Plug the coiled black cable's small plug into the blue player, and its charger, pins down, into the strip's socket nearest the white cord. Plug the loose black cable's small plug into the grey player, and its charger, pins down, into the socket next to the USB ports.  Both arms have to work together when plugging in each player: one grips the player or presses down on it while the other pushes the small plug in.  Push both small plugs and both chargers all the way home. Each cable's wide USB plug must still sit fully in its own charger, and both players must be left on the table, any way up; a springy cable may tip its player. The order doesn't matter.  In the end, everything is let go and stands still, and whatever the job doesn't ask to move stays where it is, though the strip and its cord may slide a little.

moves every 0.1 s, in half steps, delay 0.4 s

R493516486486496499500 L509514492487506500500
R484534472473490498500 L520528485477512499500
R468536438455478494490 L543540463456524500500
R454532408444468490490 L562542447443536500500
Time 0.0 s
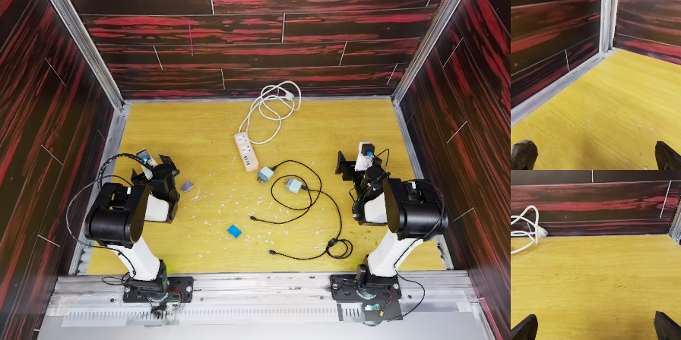C559 R581712394498519598600502501093 L407715386442525577580501560094

R439512372436456484483 L589538426429550499494
R428506345427446479488 L603544409415558500494
R421500332422438475482 L612548398403562501493
R416490328422432472488 L613546394401564504500
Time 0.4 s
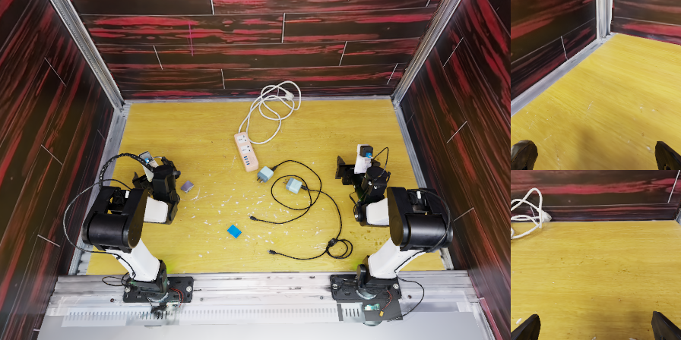C559 R579713389494530595600502506086 L410719383446535577583507555094

R415476319423428471481 L613534394401564504494
R417462311426424470487 L611530387401562507500
R420460313430424471482 L608522384401558507494
R428464320435426472488 L606520383399556510500
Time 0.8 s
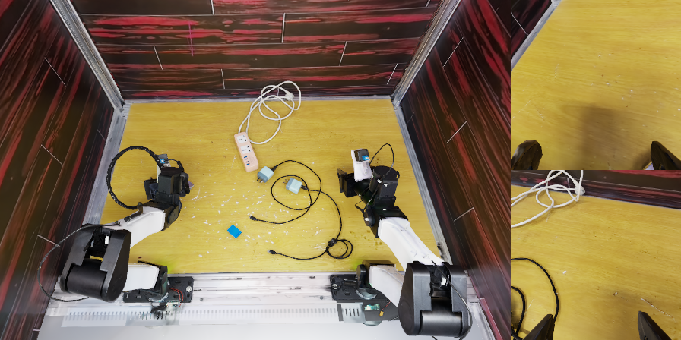C559 R571705373479549584596495527064 L427720373468560573595519525086

R441476345445436478487 L603520377396552513494
R453476371456444482492 L601516373396550516500
R467484411469460487493 L599508376398544520494
R476482441481472492500 L598502381401540523500
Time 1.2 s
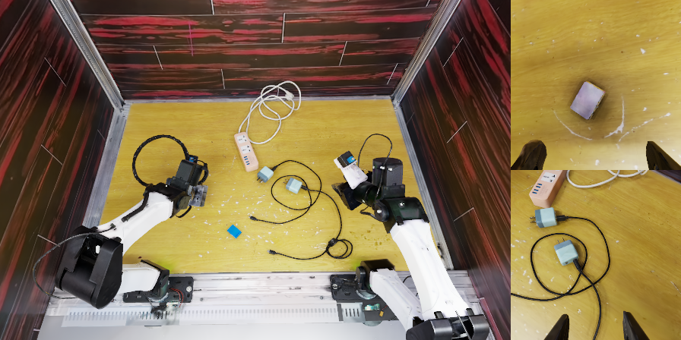C559 R558692353463571559580493559041 L447722362488586549596523484079

R486488463490484497500 L584498398416534524495
R493490476494490501500 L572496409426528524500
R497492485497494500500 L544494430445518520500
R497492487499494502500 L526492452462512515500
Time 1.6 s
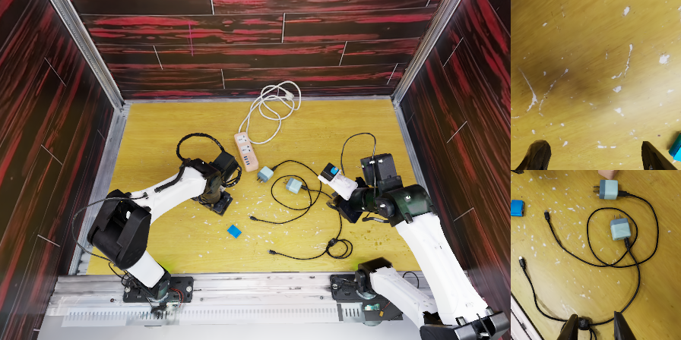C559 R549687337457583535561498579029 L468725350490599508586513450072

R496490489 L502488463476506511500
R496490489 L490484471482504509500
R496490492 L487486474487504510500
R497492495 L488488477488502508500
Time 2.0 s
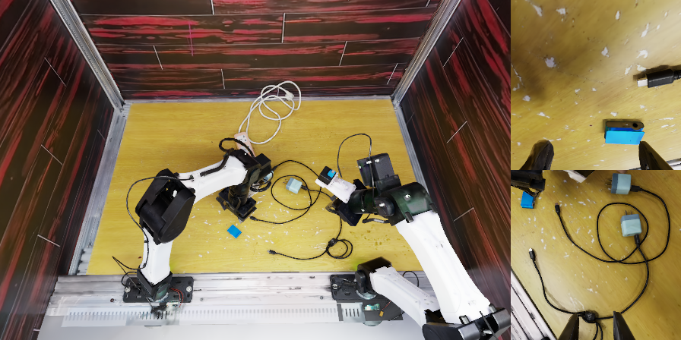C559 R549687335457585531558500581028 L483728342482597482576502435069

R497496497 L489488478488502508500
L490488481489502507500
L491490482491502508500
L491494485492502506500
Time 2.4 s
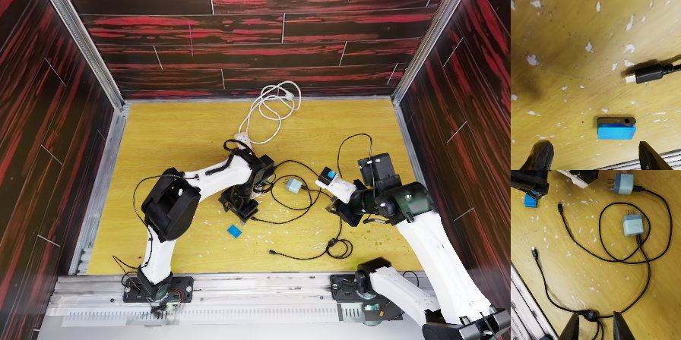C559 R548686334456585530557500582028 L484728341480595478575501434069

L493498489495502503500
L497500495
hold
hold
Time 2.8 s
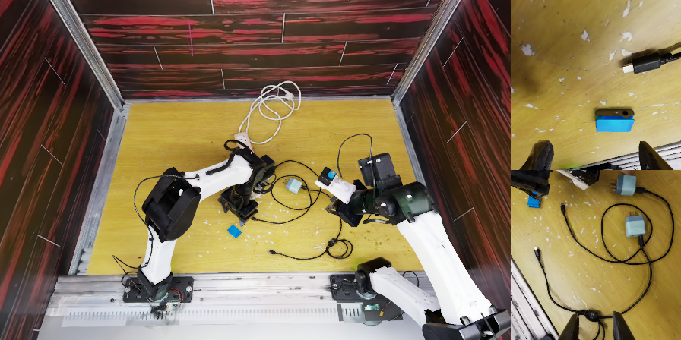C559 R548685334455585529556501583028 L483726339478594475575500434069

hold
R490506502504498501500 L502502494
R482512506510496503500 L503504487500498500500
R458538497516490508500 L509514476501496498500
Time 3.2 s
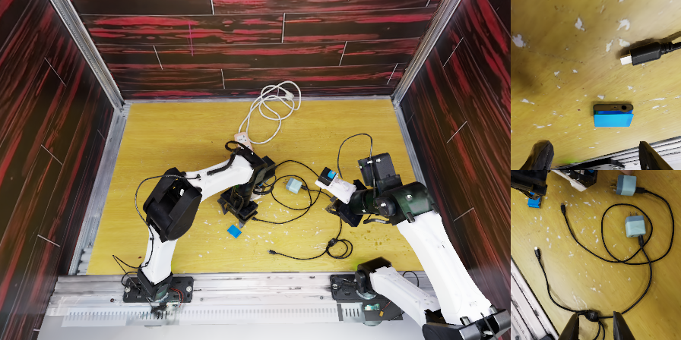C559 R548685334455585529556501583028 L483726338476593473574500433069

R440564487520488511500 L517524467503496497500
R418586474522484518500 L513536475505494497500
R405588474524486525500 L513540487508494494500
R398592473520486532500 L508540499508492494500
R393588472516488537500 L505538504508494494500
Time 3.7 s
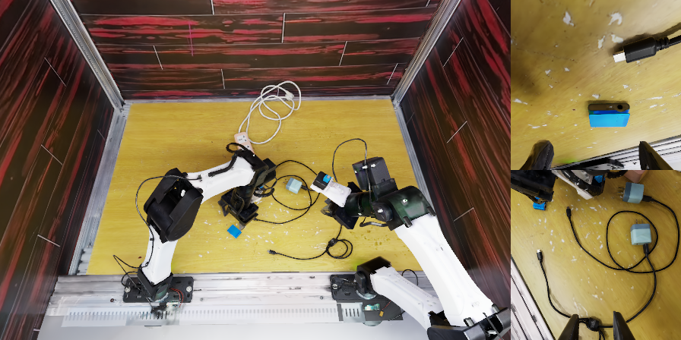C559 R544689332452583529550499587028 L483727336475593472574500432068

R404582475511490537500 L503530503505494497500
R411572476506492536500 L500526500504494498500
R439556486503498525500 L502518501504494498500
R461544491500500516500 L500514500
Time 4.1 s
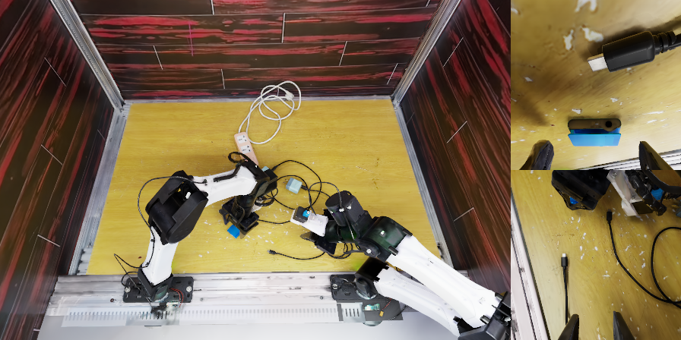C559 R530707320440577523532496595028 L483733332475593472574499432068

R475514505501506514500 L502510501
R484500510503508513500 L502508501
R491494511504508511500 L500508500
R496498507502506507500 L500508500
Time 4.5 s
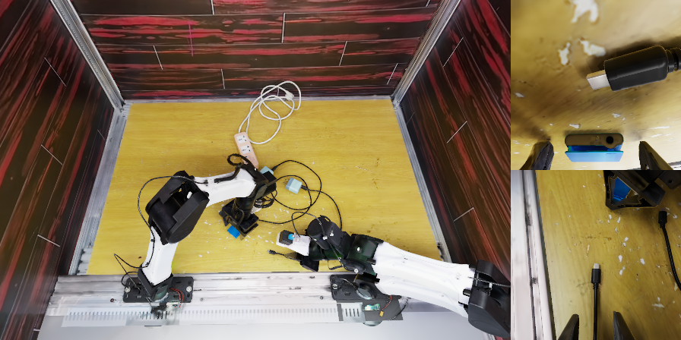C559 R521724312433573515522501598028 L483736332476593473574499433068

R501504506502506504500 L500506500
R501506506502506501500
R502506504
R501502506
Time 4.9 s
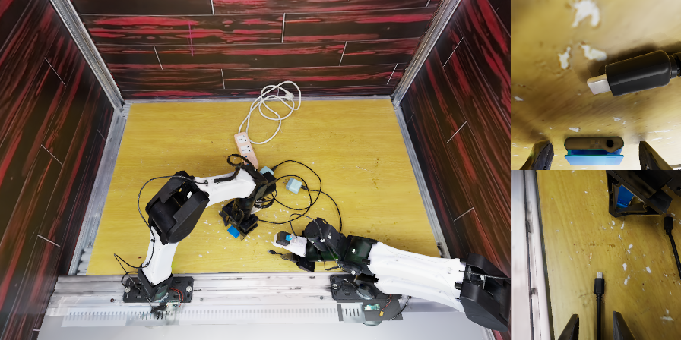C559 R519725312430570515522501597028 L483736332476593473574500433068

R502502504 L502502501
L502502501
L503502503
L502502504
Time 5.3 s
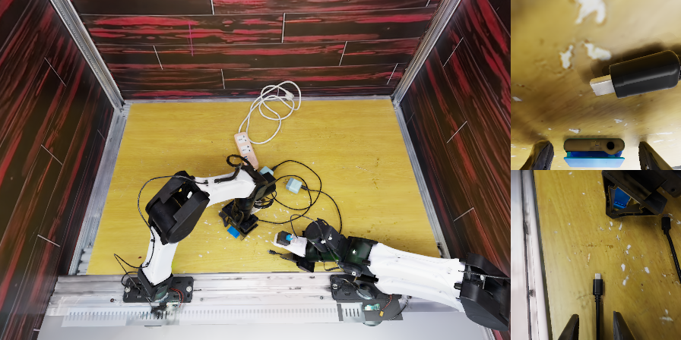C559 R519725313430569517524501597028 L483737331476593473575500434068

L502502504
L503502503
L503502503
R484490507505500512500 L503502503501500498460
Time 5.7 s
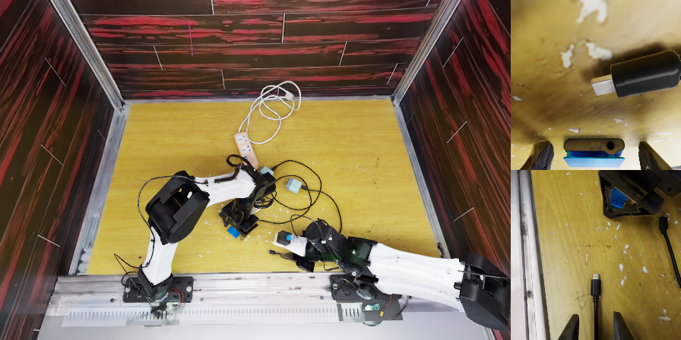C559 R519725313430569518525501597028 L483737331476593473576500434068

R466480513511500524500 L502502501501500498460
R453490516513500534500 L501502506502502501460
R445500517514498540500 L500502503502502501462
R456518510509498530500 L500502503502502501462
R461514507507498526500 L500502503502502501462
R466500503506498521500 L498490499
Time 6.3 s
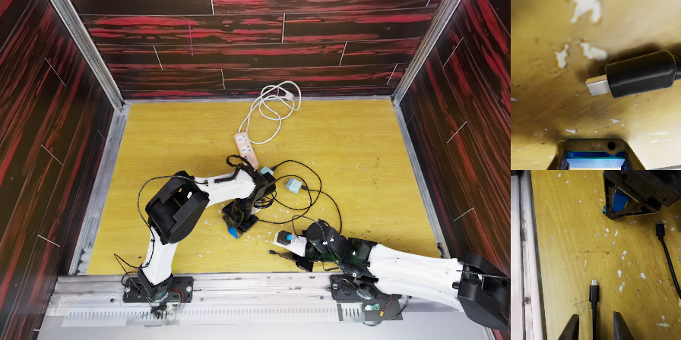C559 R517725314426564520525499597028 L483737331477593472576499435040

R500500500500500500500 L500500500500500500490
R500500500500500500500
R508488499
R507484501
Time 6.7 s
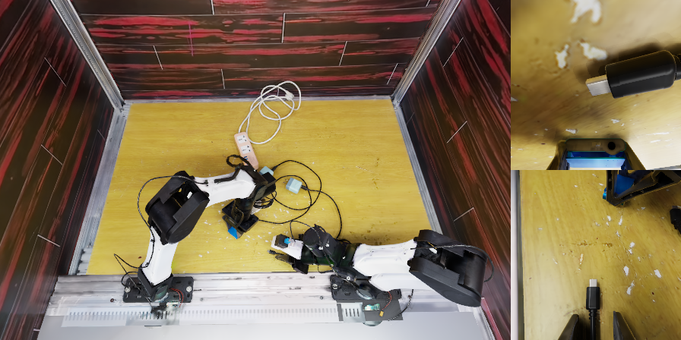C559 R516734314424562520526500597028 L483737331477593472576499435040

R506498499498500493500
R504506498496500492500
hold
R495494503
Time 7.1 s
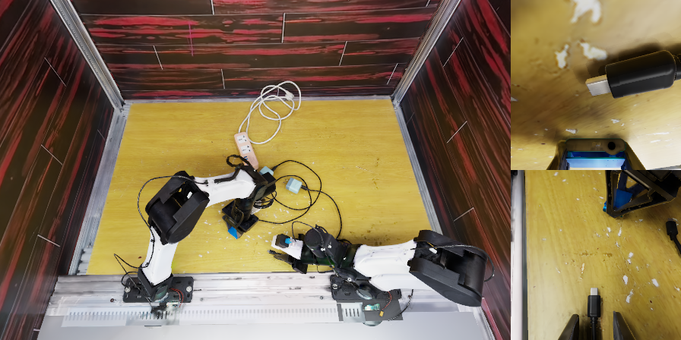C559 R515732314422559521525500597028 L483737331477593472576499435040

R493492505
R491490505
R492490504
R495494503
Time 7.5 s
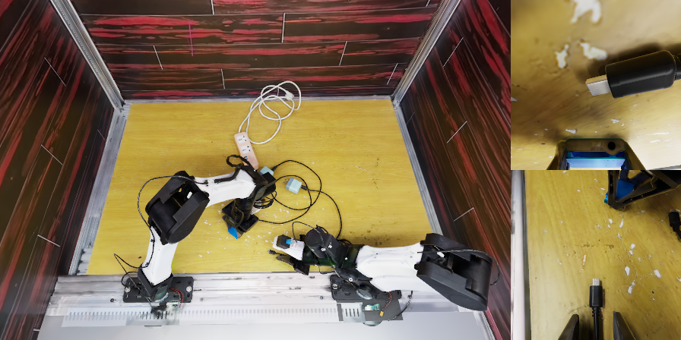C559 R516733313424562520526501597028 L483737331477593472576499435040

hold
hold
hold
R497498500 L498488496499500502490
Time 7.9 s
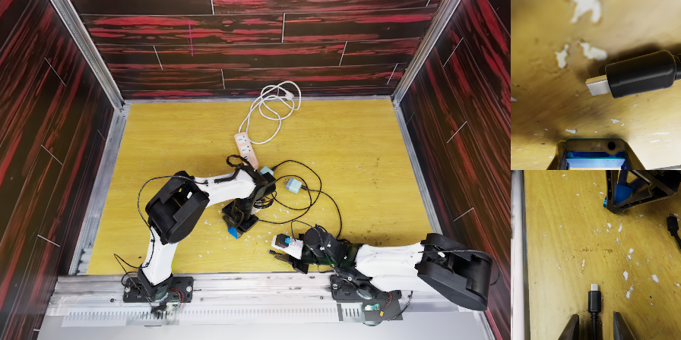C559 R515732314424562520526501597028 L483737331477593472576499435040

R493498502502498501500 L498476490497500503490
R493502502 L508458491500492500490
R492504501 L517438488503482497490
R490502500 L529440490509446492490
R489498501503500505500 L533446491516412487490
R487498503503500505500 L531456487513384487490
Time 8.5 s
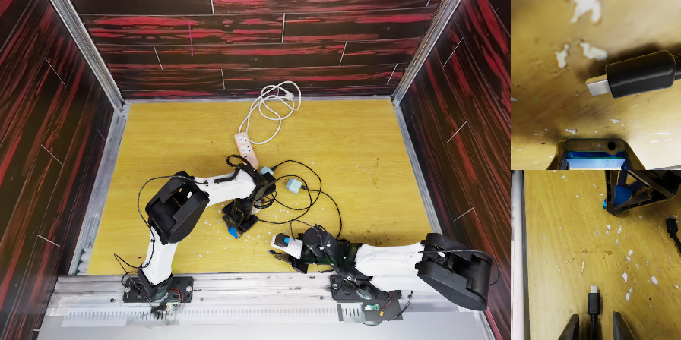C559 R515732314424562520526501597028 L483737331477593472576499435040

R487498500502500507500 L525470482507370488490
R490502500502500504500 L527478483499362489490
R491504498500500503500 L527478486493358489490
R494502498 L530478491487360487490
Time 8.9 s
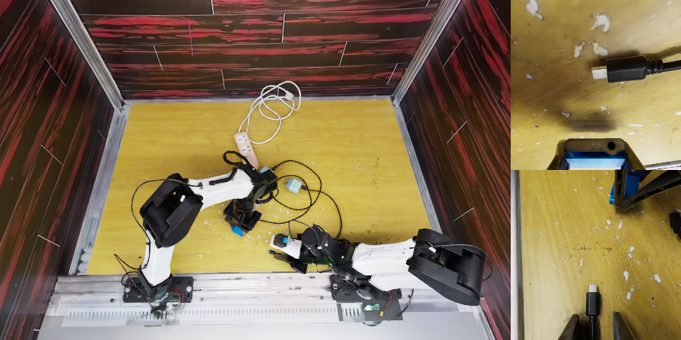C559 R515734314425563520526501597028 L487733331487596475589501455040

R498502496 L533478491485364487490
R501502496 L537484486483382489490
R501502496 L541490482483400489490
R501502496 L543498476486430491490
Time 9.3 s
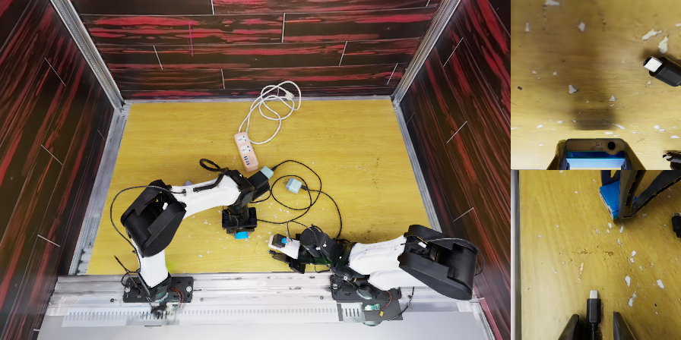C559 R513735315424562520526500597028 L489733328506597476599498517040

R501502496 L544504469488452495490
R500502497 L534504471490472497490
L520504475491482498490
L507508482492488501490
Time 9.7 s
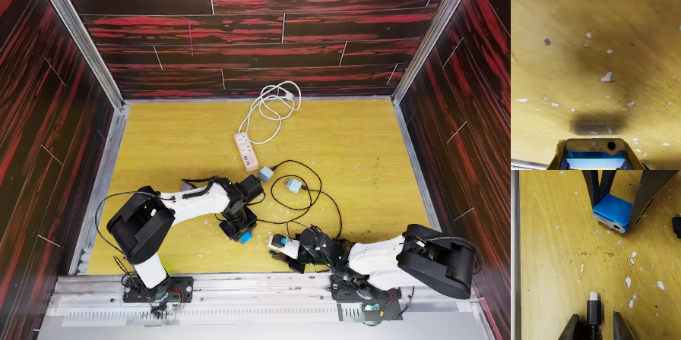C559 R513735315424562520526500597028 L492734326522596480575497566040

L503510484492494501490
L500506487493496502490
R503504497 L496506486492498504490
R503504497 L489510486492500506490
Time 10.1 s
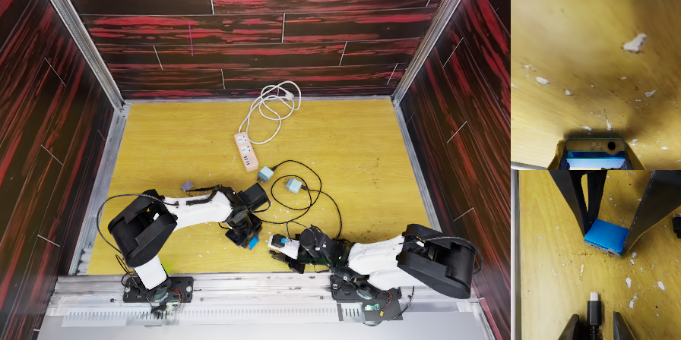C559 R513735315424562520526500597028 L497736323526595482564497576040

R504504498 L481514485491500511490
L477518484491500514490
L471522482492500516490
L473522483492500516490
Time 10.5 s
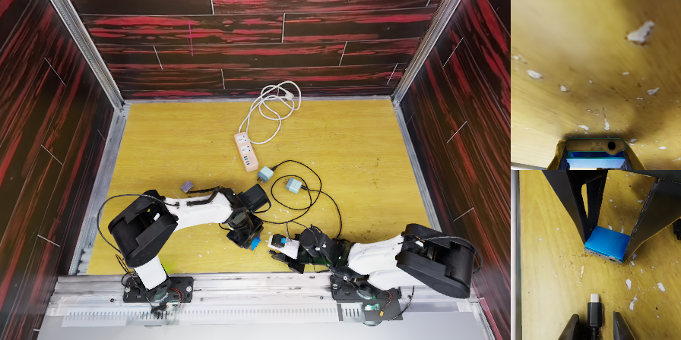C559 R513735314424562520526500597028 L498736323528594482563496578040

L473522483492500516490
L473522483492500516490
L473522483492500516490
L473520483492500516490
L473522483492500516490
L473522483492500516490
L473522483492500516490
L473522483492500516490
L473522483492500516490
L473520483492500516490
L473522483492500516490
L473522483492500516490
R501502498498500499472 L473522483492500516490
R501502498498500499472 L473520483492500516490
R500502500498500499490 L473520483492500516490
R502502501500500500491 L473520483492500516490
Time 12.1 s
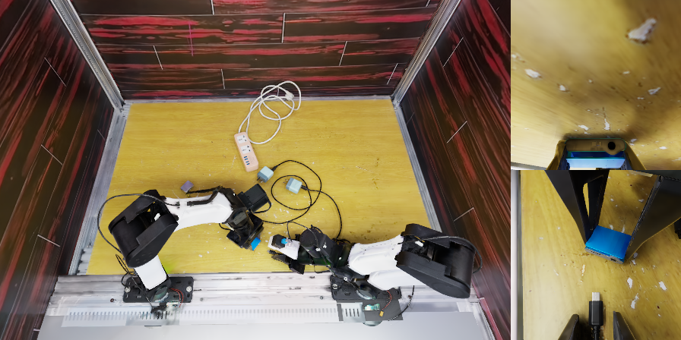C559 R513735314424562520526500597028 L498736323529594481563496578040

R500502500500500500491 L473522483492500516490
R500502500500500500491 L473522483492500516490
L473520483492500516490
L473522483492500516490
R503504500500500497491 L473522483492500516490
R504508498 L473522483492500516490
R506500505501504496491 L473520483492500516490
R508494509502508494491 L473522483492500516490
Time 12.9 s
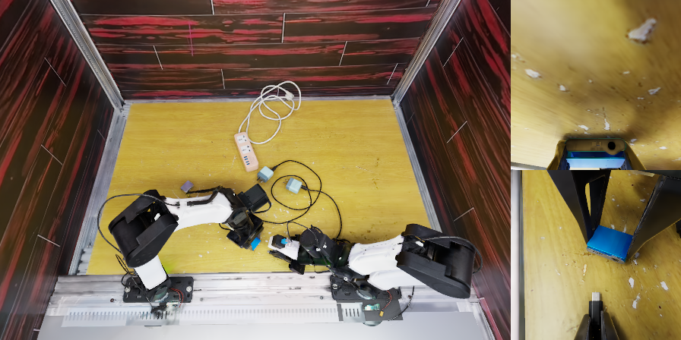C559 R513735314424562519525501597010 L498736323529594481563496578040

R502488520505524497491 L473520483493500515490
R492484529508538499491 L473520483492500516490
R486484527507534501491 L473522483492500516490
R480484530506542502491 L473520483493500515490
R479484529505550504490 L473520483492500516490
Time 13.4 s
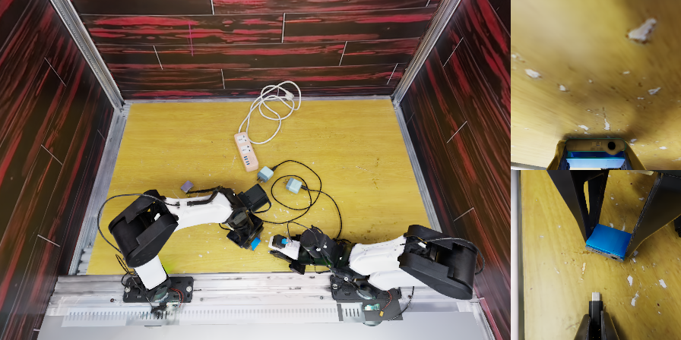C559 R514735314425562521527500596010 L498736323529594481563496578040

R480484525503542505491 L473522483492500516490
R484484523502538507490 L473522483492500516490
R486486520501534508490 L473522483492500516490
R481486513499530507490 L473522483492500516490
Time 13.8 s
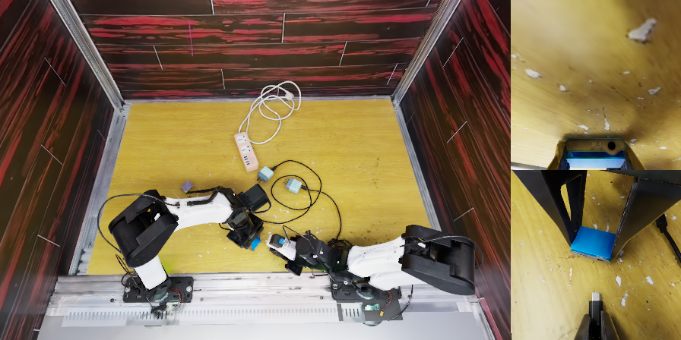C559 R512735316430563533540496592010 L498736323529594481563496578040

R478490508496522507490 L473520483492500516490
R479494504496516507490 L473520483492500516490
R483494502496512507490 L473522483492500516490
R487494500498508506490 L473520483492500516490
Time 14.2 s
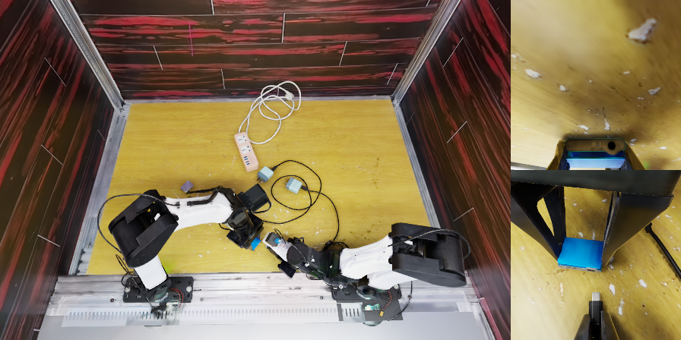C559 R510735317436563544553495584010 L498736323529594481563496578040

R490494500497504503490 L473520483492500516490
R491494498 L473520483492500516490
R491492498 L473520483492500516490
R491492498 L473522483492500516490
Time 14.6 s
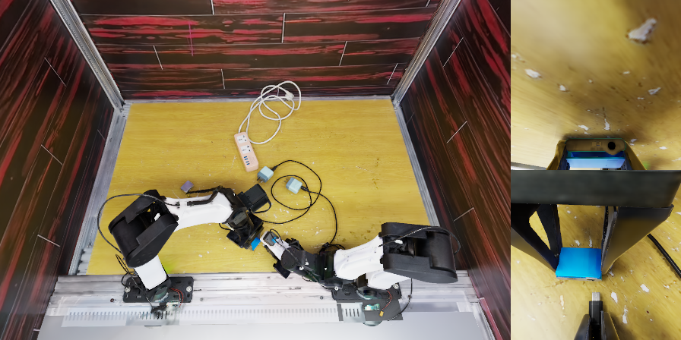C559 R509735318438562548559497580010 L498736323529594481563496578040

R491494498 L473520483492500516490
R493494499 L473520483493500515490
R494494501 L473520483493500515490
R494494501 L473522483492500516490
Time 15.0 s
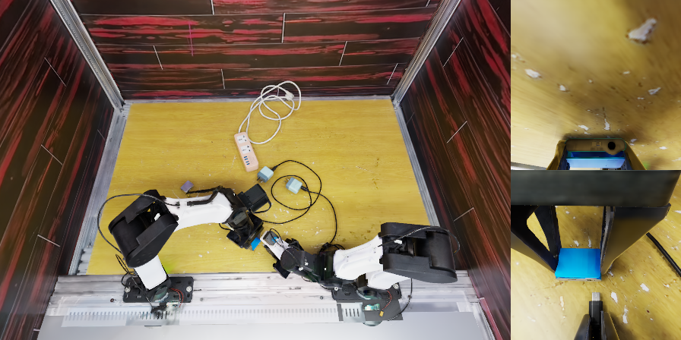C559 R508735318439562548560498580010 L498736323529594481563496578040

R494494501 L473522483492500516490
R494494501 L473522483492500516490
R494494501 L473520483493500515490
R494494501 L473520483492500516490
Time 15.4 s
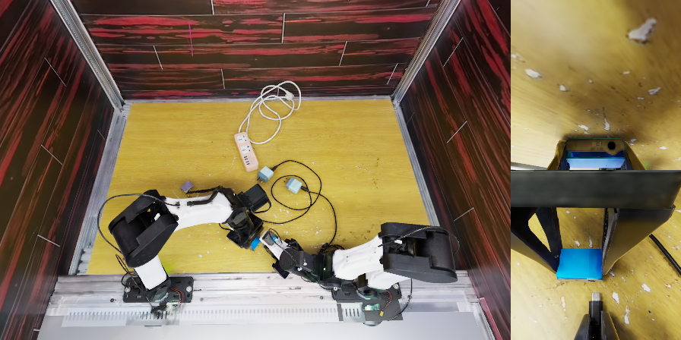C559 R508734318439563548561498580010 L498736323529594481563496578040

R494494501 L473522483492500516490
R497496500 L473522483492500516490
R497496500 L473520483492500516490
R497496500 L473520483493500515490
R497496500 L473520483493500515490
R497496500 L473522483492500516490
R497496500 L473522483492500516490
L473520483492500516490
L473520483493500515490
R494498501 L473522488492500516490
R492498501 L474524494492500519490
R490500502 L474524494492500519490
R492504504 L472524493493500518490
R492502504 L472524493495500516490
R489500507 L472524493495500516490
R487498510 L476524488493500515490
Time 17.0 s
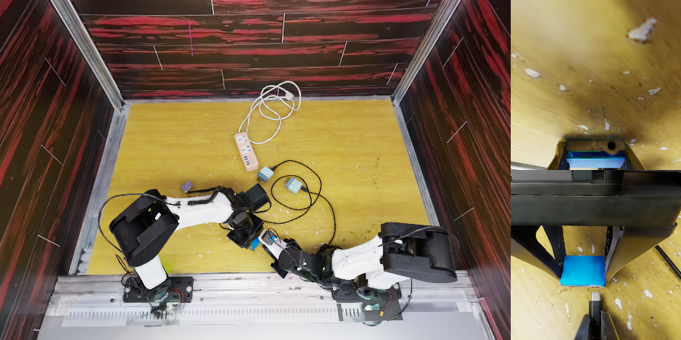C559 R507734318438562548561498580010 L498736323528594481563498578040

R484496513 L480524486491502514490
R480496512 L484522485491502511490
R478496511 L490520481489502507490
R476496514 L494518479489504507490
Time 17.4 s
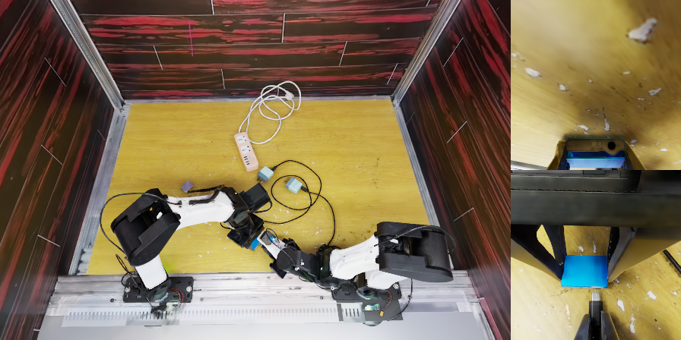C559 R506734318439563548561498579010 L498737323527594480563498578040

R476496514 L495518478489504504490
R481496510 L495518478491504505490
R484496510 L494518479491506505490
R486496507 L493518484492506506490
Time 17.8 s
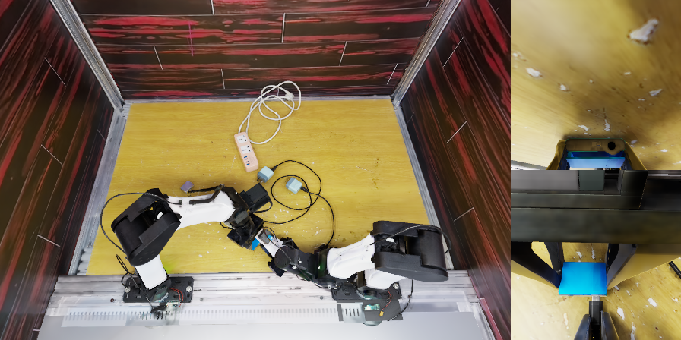C559 R505734319439563549562498579010 L498737323527594480562499578040

R491496505 L489516488495504506490
R493496502 L492512491495504506490
R494496501 L492508494498504506490
R494496501 L492508494496504505490
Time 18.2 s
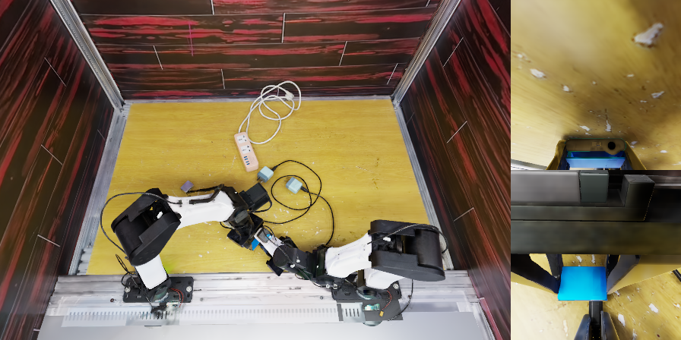C559 R504735320439563549561498579010 L498737323527594480561500579040

R494496501 L494506495496504505490
R494496501 L495506493
R494496501 L495506493
R496496502 L495506493
R494496501 L495506493
R496496502 L495506493
R496496502 L495506493
R496496502 L495506493
R494496501 L495506493
R494496501 L495506493
R496496502 L495506493
R496496502 L495506493
R500500500498498499514 L497506495497502503490
R507506498499500494500 L498504496
R511504496498500490513 L493500499497502503516
R521506496499500486500 L484498500497502503516
R523500491496498483500 L467486506495500506522
R524494483491494482500 L448474507492502509508
R515488507484478482500 L418448528492502509510
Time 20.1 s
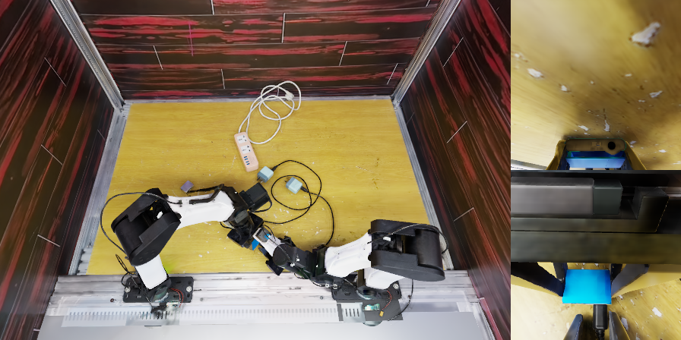C559 R503734320438563548560499580022 L498737323527594480561499579040

R508486538478466479500 L398420546494504508506
R508490579485458480500 L382420574499506504500
R501496584490450484500 L375434589503510503500
R505512561496454483500 L365458586499514504500
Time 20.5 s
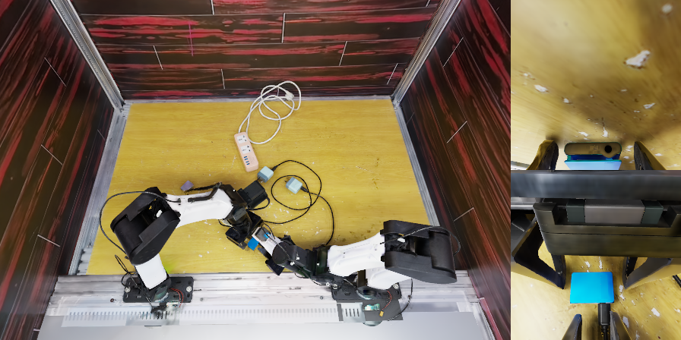C559 R503730319437564544558500582024 L495736325526594479561501579062

R508522538498464483500 L360470582495518506500
R508526499499472486500 L364476580491522505500
R510524485497482487500 L367480577487524503500
R511524480496488489500 L370478574487524500500
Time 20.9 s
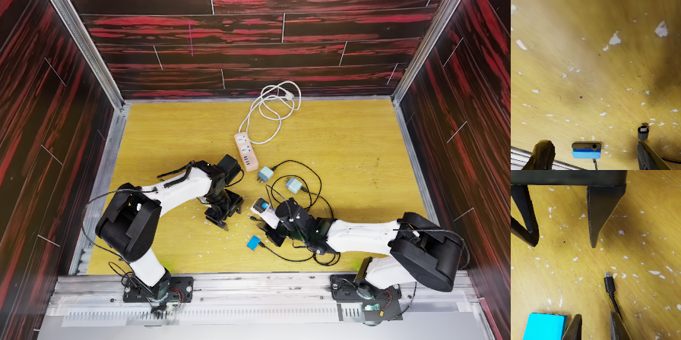C559 R502723338435566536551503586024 L478728341526595483556500583066

R511524483493494489500 L371476573487522497500
R513524485492496491500 L386476564489520494500
R513524485492498491500 L402478554488518493500
R512520489494498492500 L433480531491518492500
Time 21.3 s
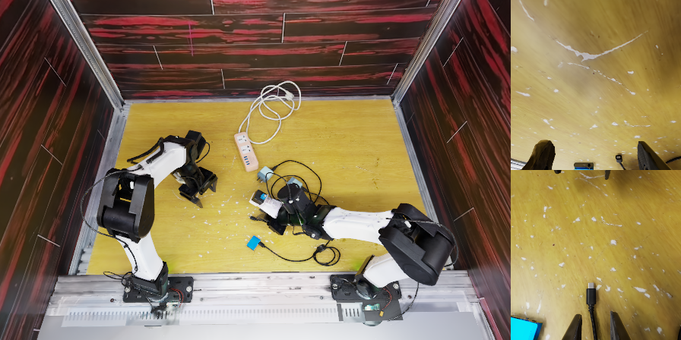C559 R502723342432567530540500592024 L457727360524595483557500582066

R509516492495500493500 L458482517491516492500
R507512495 L479482494489512494500
R504506495 L491482485491508495500
L496484479490506497500
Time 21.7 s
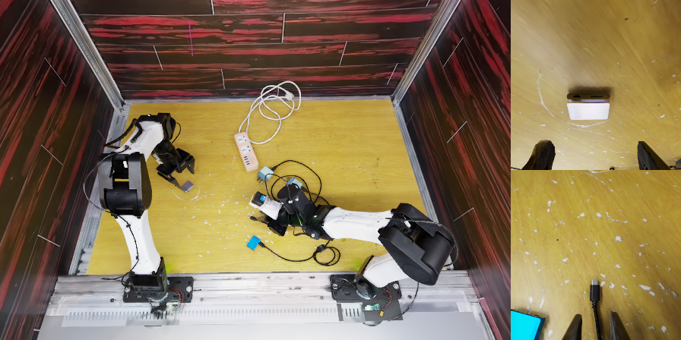C559 R502725341433569528538500592024 L438726376525595482560499580066

L498486480490504497500
L497484482490502497500
L497486482491502498500
L497488485493502496500
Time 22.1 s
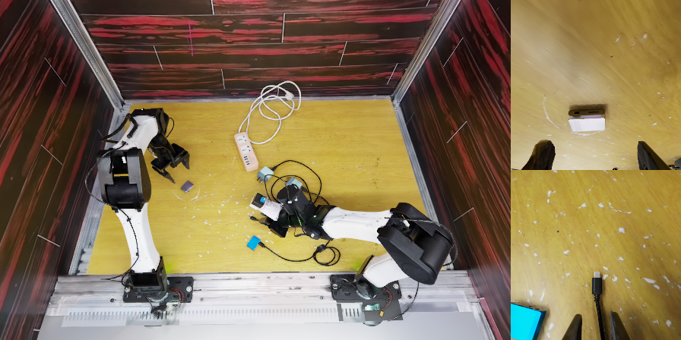C559 R503726340435571526538501593024 L435726379525595481564498577066

L497492487494500498500
L499494492
L500496497
hold
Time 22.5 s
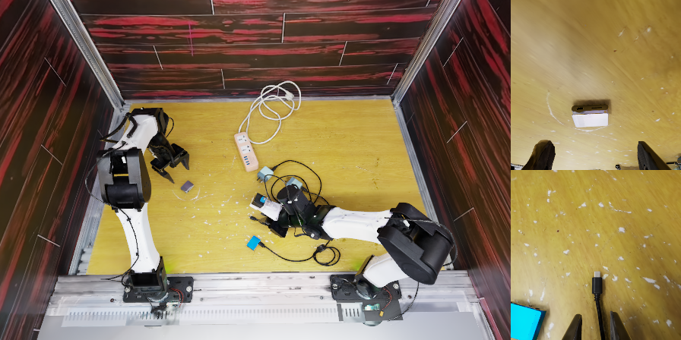C559 R503726340435571526538501593024 L435725378526594479565499576066

hold
hold
hold
hold
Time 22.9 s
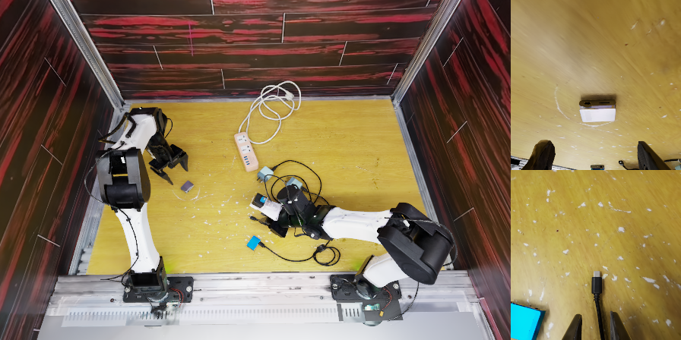C559 R503726340435571526538501592024 L434724376526594477565501576066

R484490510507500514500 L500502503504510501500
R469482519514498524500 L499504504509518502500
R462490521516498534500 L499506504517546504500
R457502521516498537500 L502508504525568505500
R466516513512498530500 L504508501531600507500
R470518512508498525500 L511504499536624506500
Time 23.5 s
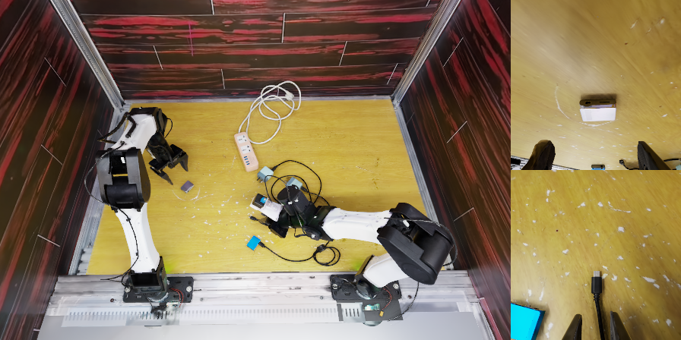C559 R503726340434570528538500592024 L434724376526594476566500575066

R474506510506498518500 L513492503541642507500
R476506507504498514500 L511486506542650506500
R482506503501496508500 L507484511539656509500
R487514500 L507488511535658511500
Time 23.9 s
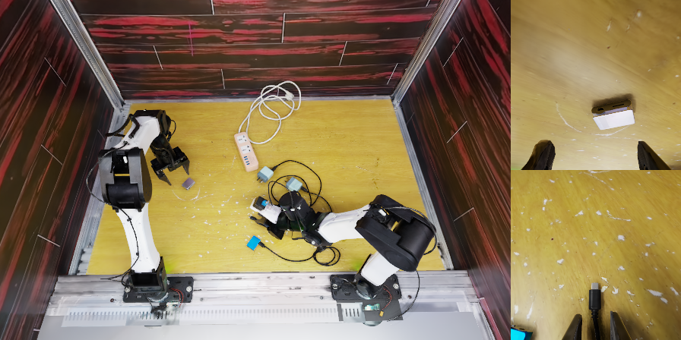C559 R500731341427561531539500592024 L434727376518595476586496550066

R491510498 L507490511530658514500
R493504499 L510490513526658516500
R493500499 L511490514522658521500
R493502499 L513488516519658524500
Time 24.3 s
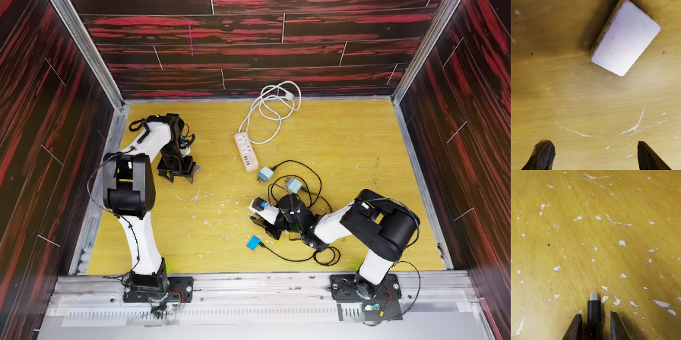C559 R498734342425557532539500592024 L437727373503598483598494480066

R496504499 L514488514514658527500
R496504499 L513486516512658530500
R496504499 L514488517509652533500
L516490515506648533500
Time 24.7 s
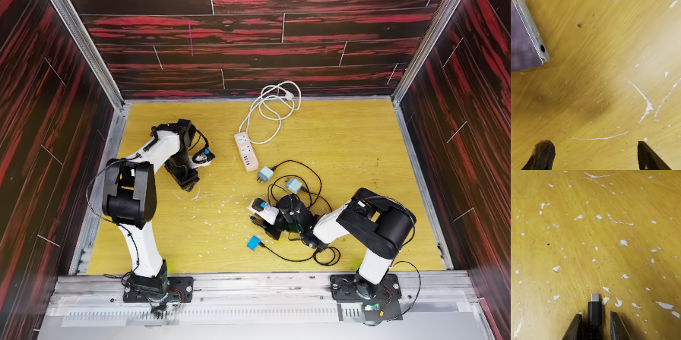C559 R498734342424557532539500592024 L439729371488599493557501418066

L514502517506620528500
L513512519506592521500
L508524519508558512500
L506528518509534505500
